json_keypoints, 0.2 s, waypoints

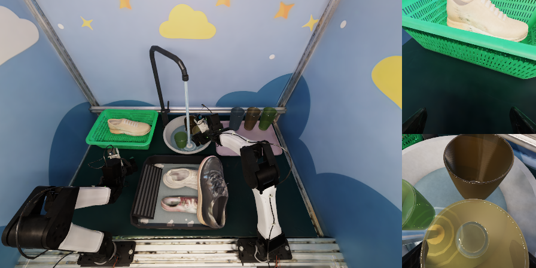R 524 -60 72, 55 44 -71, 61 -79 -2, 95. L 365 335 57, 84 26 -47, 30 -95 2, 96. Camera -59 -40 794, 63 -3 -77, -2 -100 2
{"right": {"points": [458.5, -112.6, 157.4, 488.7, -14.0, 73.1, 559.6, -105.1, 71.0]}, "left": {"points": [264.2, 304.2, 114.3, 382.8, 279.6, 58.5, 347.9, 390.2, 56.3]}}

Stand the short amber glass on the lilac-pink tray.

{"right": {"points": [467.5, -108.3, 154.7, 504.7, -11.9, 72.6, 570.1, -100.3, 72.1]}, "left": {"points": [264.3, 304.2, 114.4, 382.8, 279.6, 58.6, 348.0, 390.2, 56.3]}}
